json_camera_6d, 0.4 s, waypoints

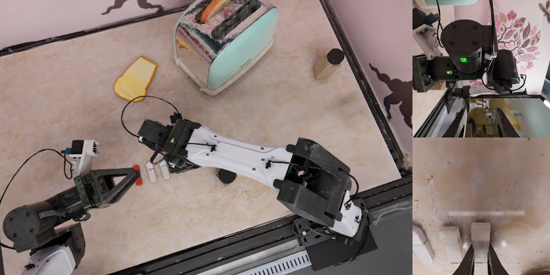R -50 67 737, -3 26 97, 96 -27 10, 16. L -154 77 539, 90 -42 9, -1 -23 -97, 33. Camera 750, 1 -22 -97
{"right": {"position": [-0.050, 0.067, 0.737], "rotation": [-0.283, -0.929, 0.237, 0.959, -0.266, 0.101], "gripper": 0.016}, "left": {"position": [-0.154, 0.077, 0.539], "rotation": [-0.435, -0.875, 0.210, -0.007, -0.230, -0.973], "gripper": 0.033}}

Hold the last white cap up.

{"right": {"position": [-0.046, 0.069, 0.739], "rotation": [-0.300, -0.922, 0.245, 0.954, -0.290, 0.075], "gripper": 0.000}, "left": {"position": [-0.154, 0.076, 0.539], "rotation": [-0.430, -0.878, 0.208, 0.000, -0.230, -0.973], "gripper": 0.034}}
